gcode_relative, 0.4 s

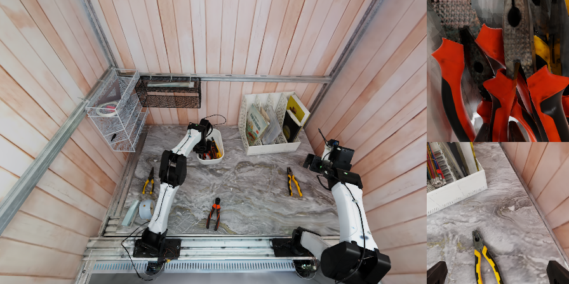R 303 -417 225, 68 -27 -68, -37 -93 0, 89. L 490 112 38, 14 -12 -98, -5 -99 11, 15. Camera -121 73 892, 63 -1 -78, -1 -100 1

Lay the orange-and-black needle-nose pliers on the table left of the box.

T1 G91 G1 X0.0 Y0.0 Z0.0 A0.0 B0.0 C0.0 S89.6
T2 G91 G1 X-0.7 Y-0.5 Z37.6 A-0.2 B-0.7 C0.0 S0.0
